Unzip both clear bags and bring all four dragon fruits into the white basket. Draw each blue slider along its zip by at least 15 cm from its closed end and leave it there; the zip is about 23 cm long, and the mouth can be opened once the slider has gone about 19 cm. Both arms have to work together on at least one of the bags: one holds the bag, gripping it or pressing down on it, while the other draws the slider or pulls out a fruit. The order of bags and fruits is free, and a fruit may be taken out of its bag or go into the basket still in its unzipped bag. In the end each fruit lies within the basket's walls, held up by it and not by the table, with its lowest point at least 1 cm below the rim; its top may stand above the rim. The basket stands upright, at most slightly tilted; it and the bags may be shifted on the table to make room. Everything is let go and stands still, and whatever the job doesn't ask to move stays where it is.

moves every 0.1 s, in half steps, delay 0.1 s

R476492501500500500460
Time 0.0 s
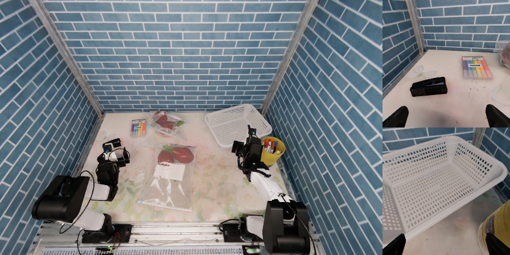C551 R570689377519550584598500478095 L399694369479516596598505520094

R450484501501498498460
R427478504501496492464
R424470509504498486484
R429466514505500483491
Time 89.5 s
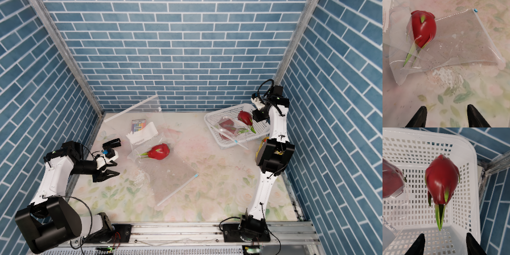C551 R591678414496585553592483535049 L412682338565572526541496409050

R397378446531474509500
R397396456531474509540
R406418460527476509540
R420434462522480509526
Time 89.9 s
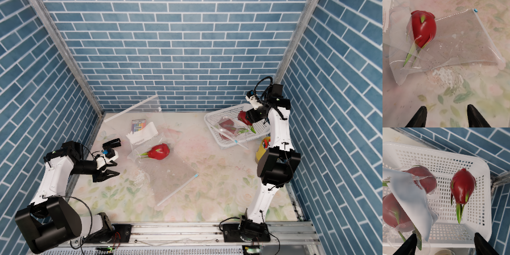C551 R575665405485579560588484544087 L412682338565572526541496409050

R449452476519486506506
R448458474517486505500
R440460468518486508500
R425458457518484508500
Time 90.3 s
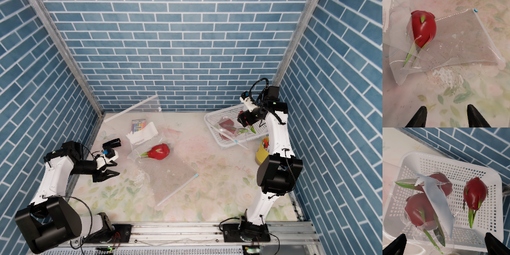C551 R567664400478576561585485550093 L412682338565572526541496409050

R442454469518488508500
R443452470520488509500
R440462468519488510500
R428474454515486511500
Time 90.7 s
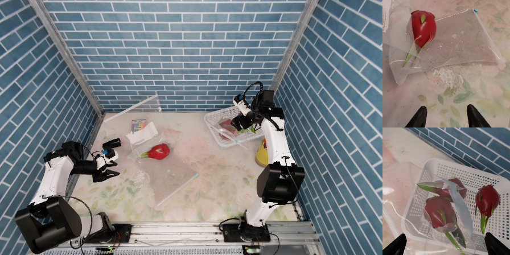C551 R557662394471573562582486556093 L412682338565572526541496409050

R442468469513488510500
R445462470515490511500
R442466467514490513500
R431476453512486514500
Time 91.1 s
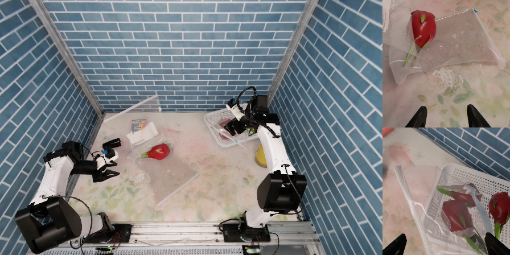C551 R547662388464571561578487561093 L412682338565572526541496409050

R443470465512488512500
R444468468514488513500
R440472466512488512500
R425480456510486513500
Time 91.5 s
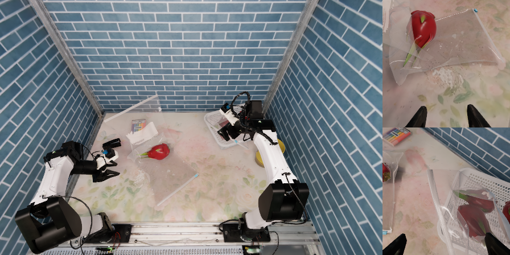C551 R537663382456568558573490567093 L412682338565572526541496409050

R444474468511490511500
R447476471510490513500
R440480472510488513500
R426488464507486514500
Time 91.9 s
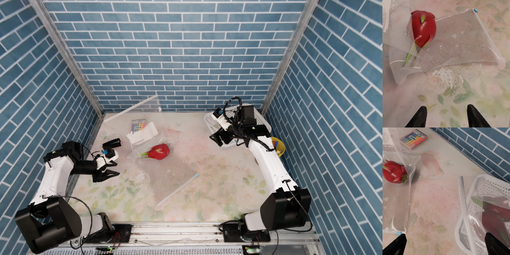C551 R528663376449566555568492573093 L412682338565572526541496409050

R440482472508488512500
R444482479508490512500
R441488481509488515500
R426498475507486514500
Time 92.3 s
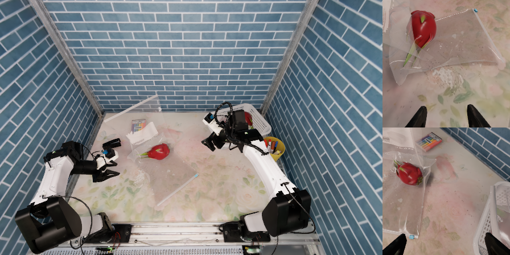C551 R517666371442565550562494578093 L412682338565572526541496409050

R442492482507488514500
R445492492507490514500
R442500499509488515500
R427516498505484513500
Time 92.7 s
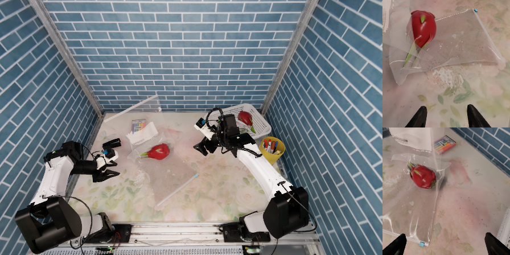C551 R507669368436562545556497583093 L412682338565572526541496409050

R441512501504486510500
R443520511502488512500
R444526515503486512500
R431538514503482512500
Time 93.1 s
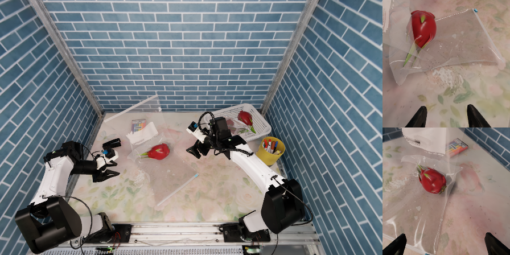C551 R498674367431561539548499587093 L412682338565572526541496409050

R446528510502484510500
R450526516504484510500
R448526521506482511500
R438540524505476513500
